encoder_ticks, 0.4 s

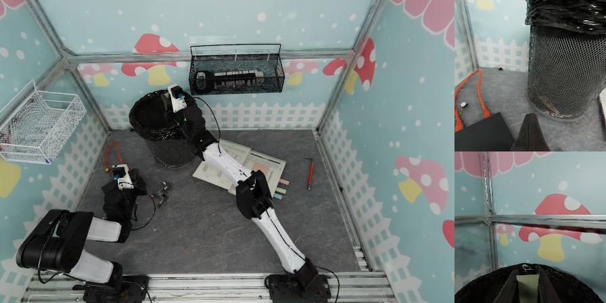R joints 40 149 144 21 1 0, 564 155 366, 76 59 28, 62 -79 -1, 17. L joints -6 89 13 72 -6 -6, 374 291 143, 100 2 -7, 3 -99 10, 0. Camera -115 -62 882, 63 -1 -78, -1 -100 0
2505,3740,3689,2288,2059,2051,17,1984,3056,2195,2865,1979,1981,0

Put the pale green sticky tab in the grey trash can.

2504,3740,3694,2312,2042,2044,12,1984,3056,2195,2865,1979,1981,0
